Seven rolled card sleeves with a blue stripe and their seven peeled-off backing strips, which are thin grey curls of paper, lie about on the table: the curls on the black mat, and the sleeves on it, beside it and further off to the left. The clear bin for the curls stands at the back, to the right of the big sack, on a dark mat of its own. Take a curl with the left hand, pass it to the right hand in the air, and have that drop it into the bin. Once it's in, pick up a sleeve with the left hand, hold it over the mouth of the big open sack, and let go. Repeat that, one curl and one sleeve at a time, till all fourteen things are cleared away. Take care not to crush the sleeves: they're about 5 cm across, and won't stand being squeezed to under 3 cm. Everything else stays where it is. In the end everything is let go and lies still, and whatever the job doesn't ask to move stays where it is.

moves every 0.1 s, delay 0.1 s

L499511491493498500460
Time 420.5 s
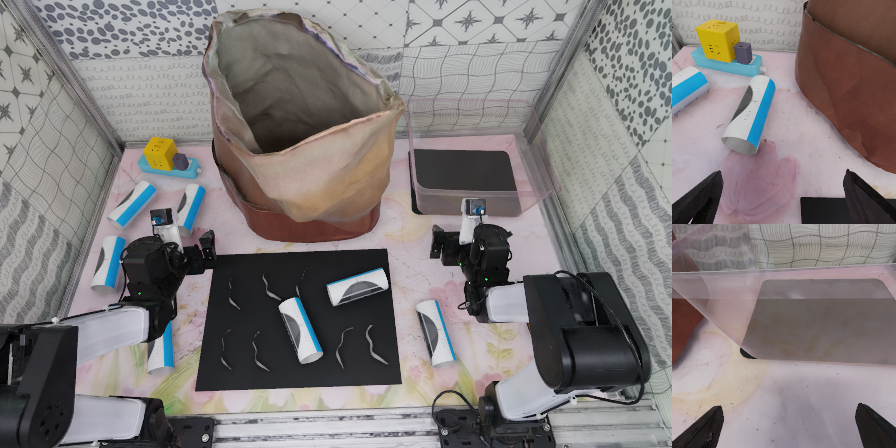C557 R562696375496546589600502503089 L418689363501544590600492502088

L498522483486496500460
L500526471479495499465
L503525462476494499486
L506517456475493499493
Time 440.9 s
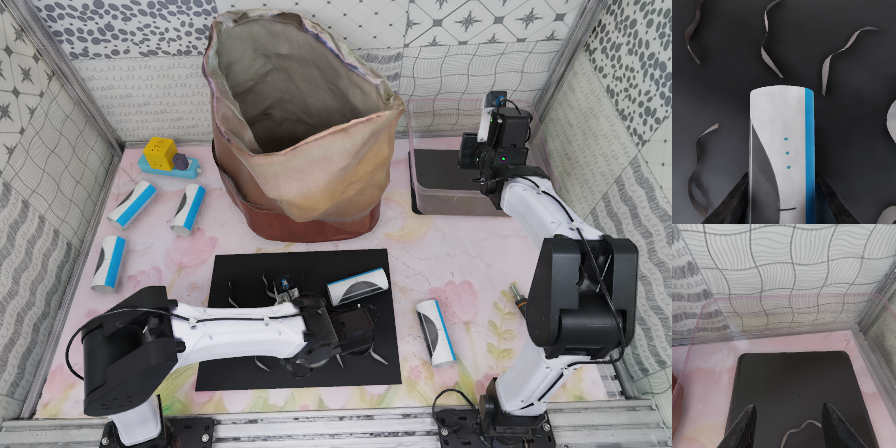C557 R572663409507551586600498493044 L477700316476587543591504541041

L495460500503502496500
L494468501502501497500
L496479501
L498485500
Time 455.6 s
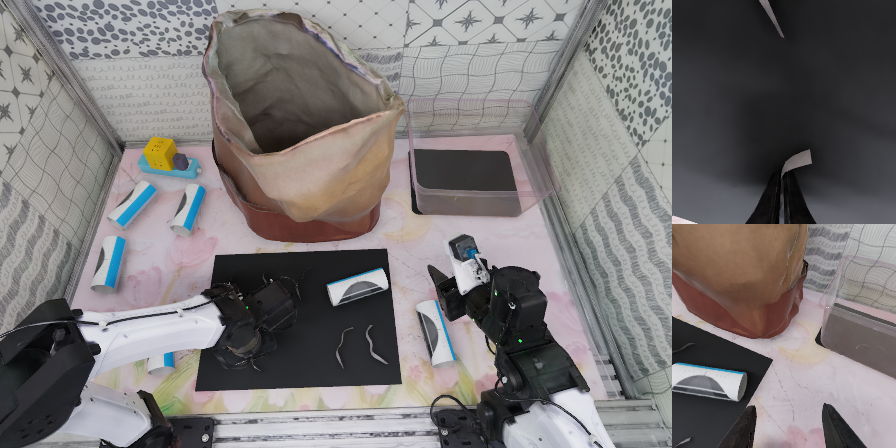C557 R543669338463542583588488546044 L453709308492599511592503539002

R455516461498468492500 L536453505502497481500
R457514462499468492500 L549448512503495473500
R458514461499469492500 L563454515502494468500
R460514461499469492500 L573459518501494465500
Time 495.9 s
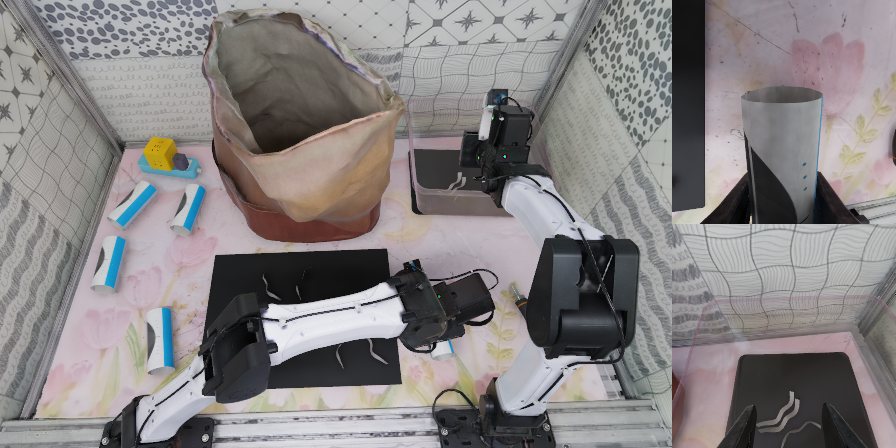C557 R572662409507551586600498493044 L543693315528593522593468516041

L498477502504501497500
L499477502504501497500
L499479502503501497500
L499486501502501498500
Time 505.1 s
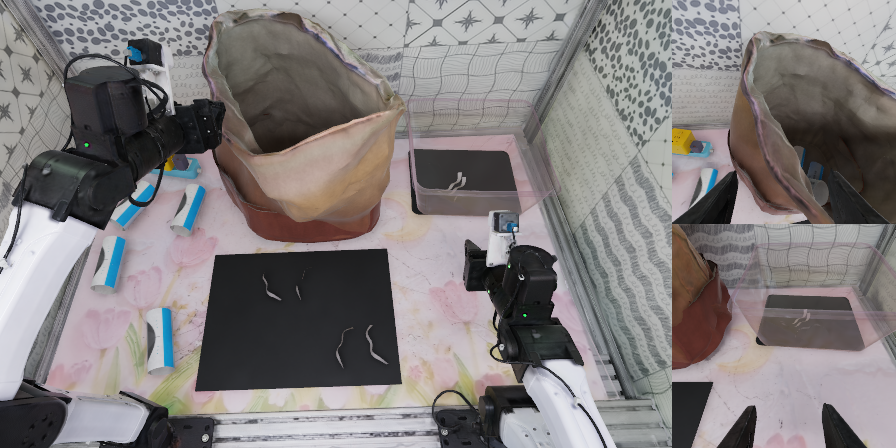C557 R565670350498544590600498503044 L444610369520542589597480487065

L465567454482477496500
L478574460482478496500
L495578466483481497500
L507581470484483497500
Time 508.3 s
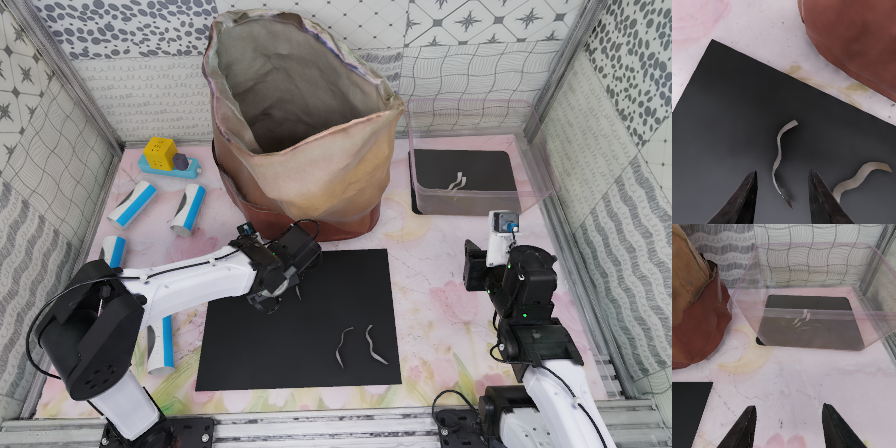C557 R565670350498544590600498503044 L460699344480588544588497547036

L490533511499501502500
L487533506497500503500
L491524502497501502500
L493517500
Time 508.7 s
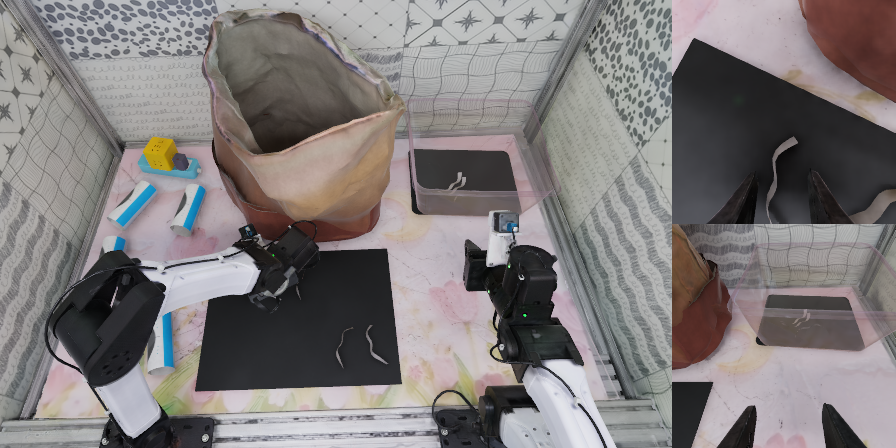C557 R565670350498544590600498503044 L458706347479587544588498547035

L494511500
L495510499
L495509498
L495509497
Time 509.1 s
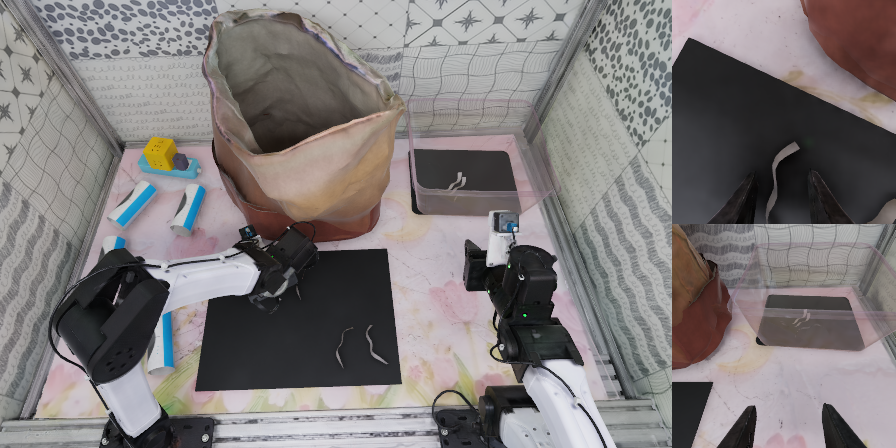C557 R565670350498544590600498503044 L458707348479587544588498547035

L494509497497500501500
L494509497497500501500
L495508497
L498506497
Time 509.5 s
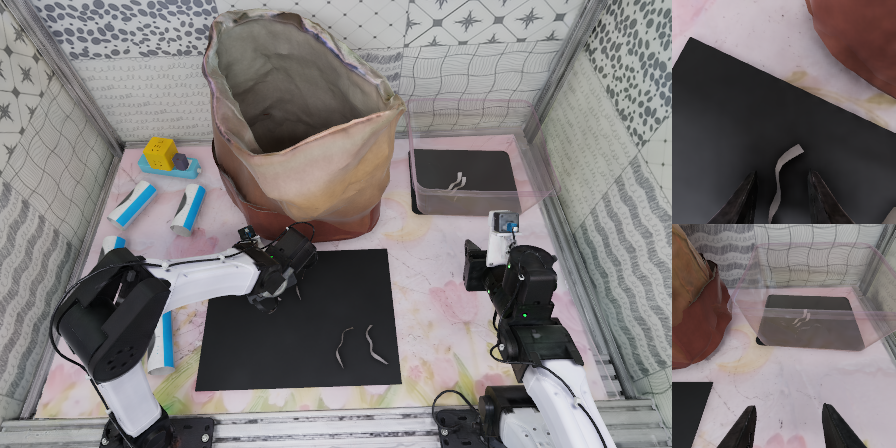C557 R565670350498544590600498503044 L457709348478587543588499547035

L500503498
hold
hold
hold
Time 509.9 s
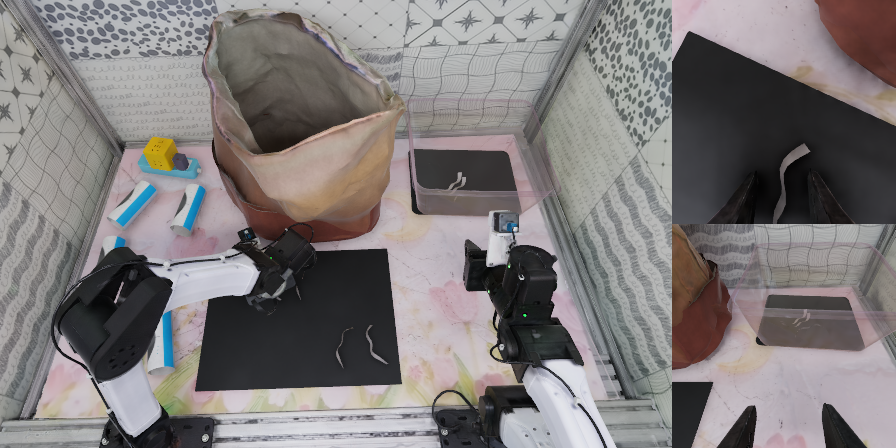C557 R565670350498544590600498503044 L456710347478588542589500546035

hold
hold
R495502497499497499500 L500500500500500500470
R490505494497494498500 L500500500500500500470
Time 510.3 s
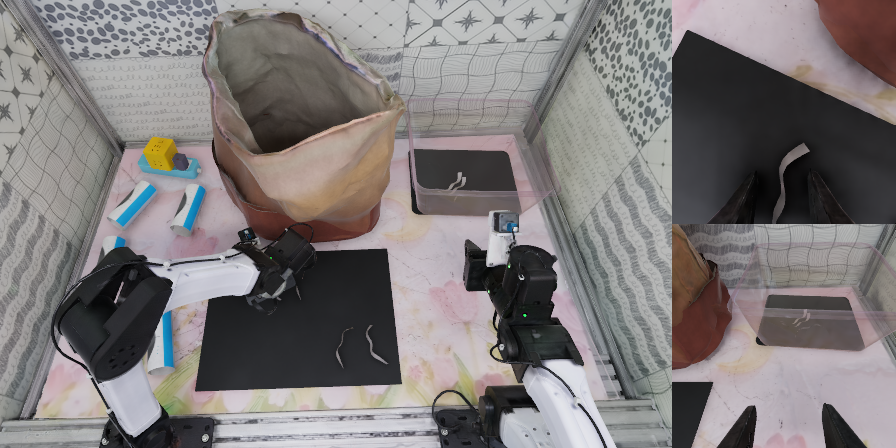C557 R565670350498544590600498503044 L457710347478588542589499546028

R480508489496489498500 L500500500500500500486
R473510484495485497500
R464510479495480497500
R459511475495477496500
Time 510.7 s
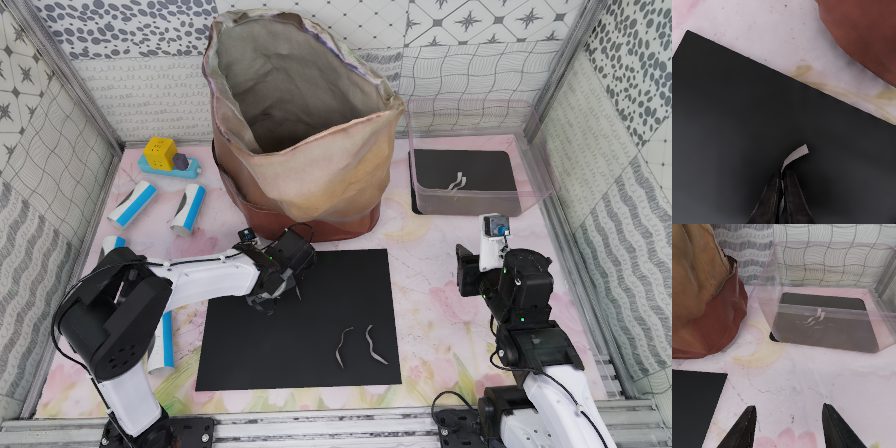C557 R559669347489545589599498513044 L457710347478588542589499546003

R455512472495474496500 L497495493498499502500
R454513470495473495500 L494489487497498504500
R455513469496473495500 L504476486501495495500
R456514468495473495500 L514463487506493486500
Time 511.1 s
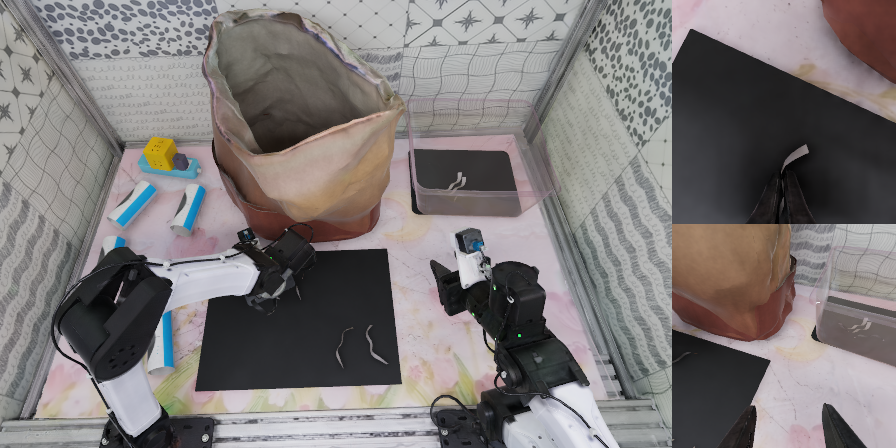C557 R542669338464545582591495542044 L455709346476589540588502548003

R459512467496473496500 L518457479505494478500
R460510467497473496500 L516460467502496475500
R460508467498473496500 L529464467497499471500
R459506467499472496500 L546465472494502468500
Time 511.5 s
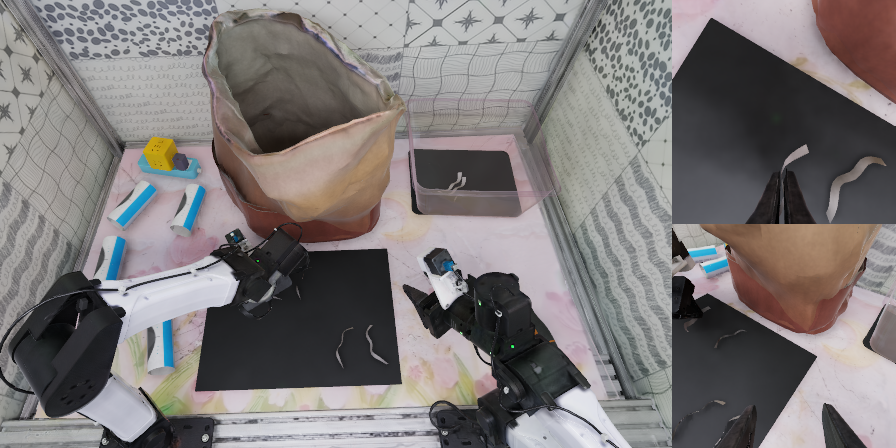C557 R530670330446547570577494563044 L459698340491589544584483551003

R460505466499473496500 L562473472490505466500
R461505466499473497500 L569479467486508465500
R462500471500476498500 L572478467485509465500
R463495477503478500500 L574474469485510466500
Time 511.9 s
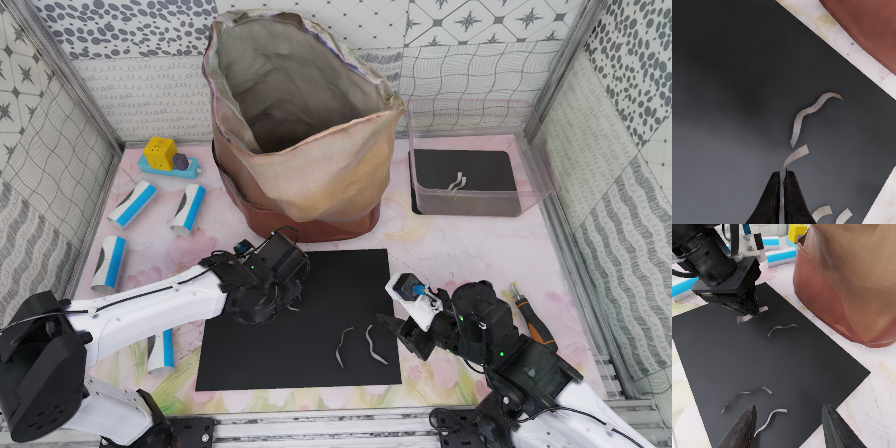C557 R517672318430549551556494583044 L473694331519592534580466550003

R462490490505485503500 L567474476488508470500
R462485502508490507500 L559476480490507475500
R463494510506494506500 L543484486492505482500
R466503515504498504500 L532487490495504488500
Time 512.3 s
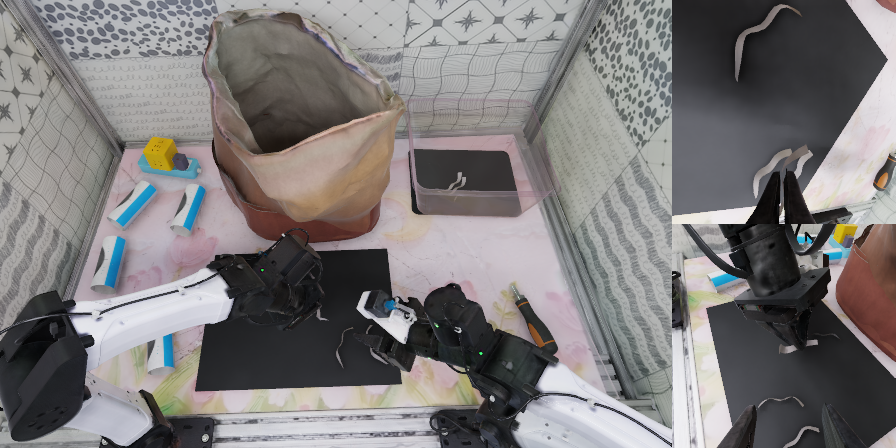C557 R506674313422550538540493591044 L488691324542588521574453549003

R472512513502499501500 L523487495498502491500
R477515510500500500500 L519486498500502492500
R486513507500500500500 L515486500500501493500
R490509505500500500500 L513487501501501494500
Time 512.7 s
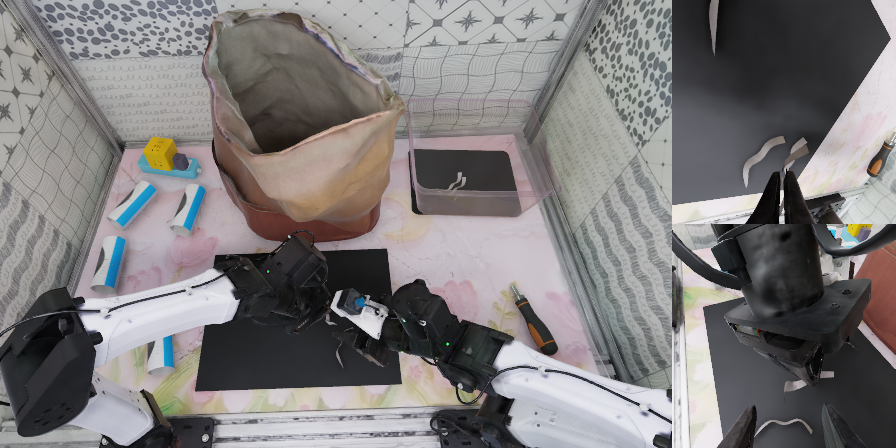C557 R497680315422553534537494593044 L492691322547587516572451549003

R495505504 L512487501501501495500
R498504502 L512488501501500495500
L511489501501500496500
L508492500501500497500
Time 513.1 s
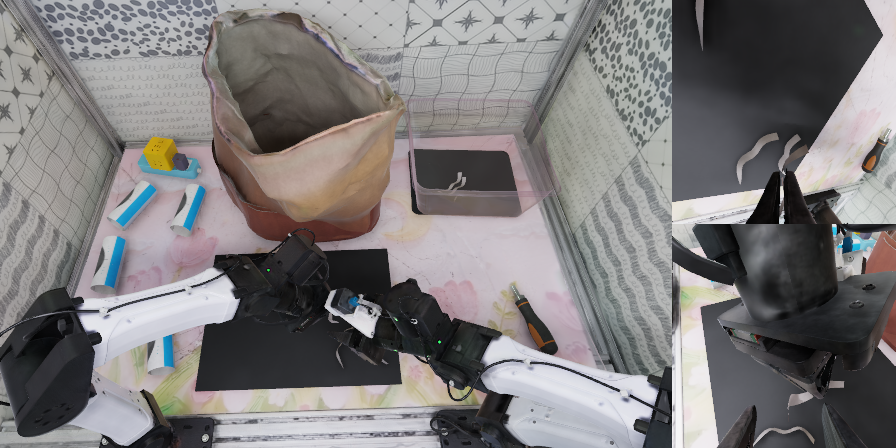C557 R495681316422553534537494593044 L494689323549585517571449549003

L504496500
hold
R501503500
R501503500
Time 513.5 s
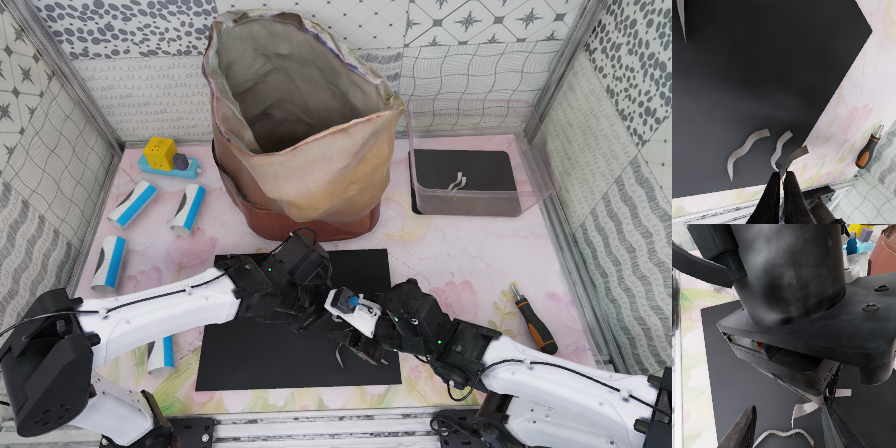C557 R495681316422552535537493593044 L495688323551584517570448549003

R501503500
hold
hold
hold
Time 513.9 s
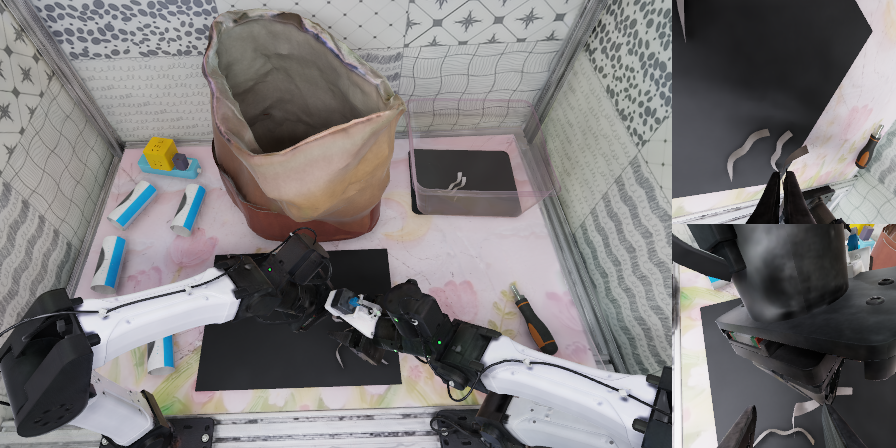C557 R495682316422553534537494593044 L495688323551584517570448549003

hold
hold
R500500500500501500462
R500500500500501500462
R500500500500500500480
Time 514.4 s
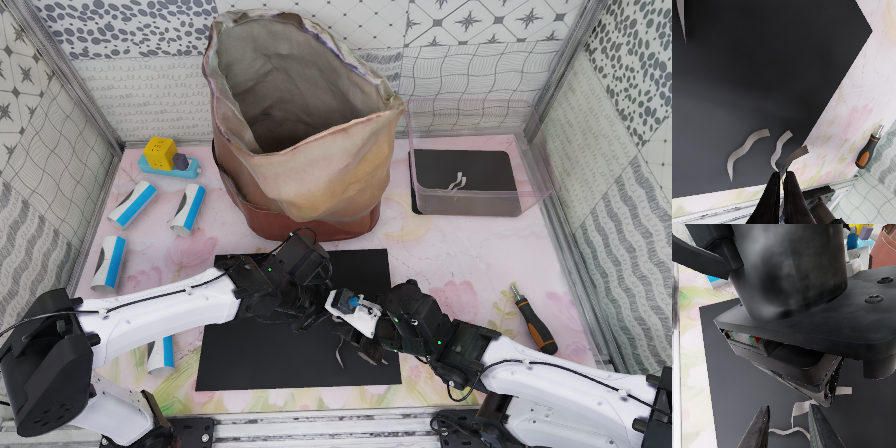C557 R495682316423553535537493592014 L495688323551584517570448549003

hold
hold
hold
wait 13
L500500500500500500540
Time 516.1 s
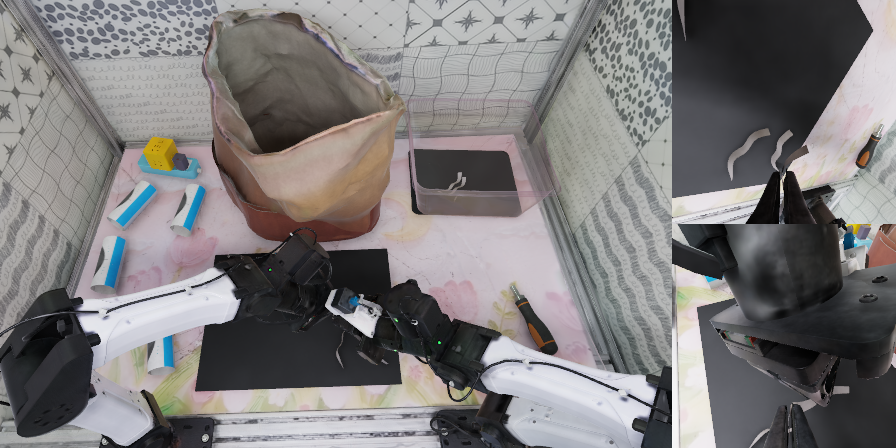C557 R496682316423553536538493592002 L495688323551584517570448549003

L500500500500500500540
L500500500500500500540
R501500503 L499500500500500500534
R502500504 L499500500500500500525
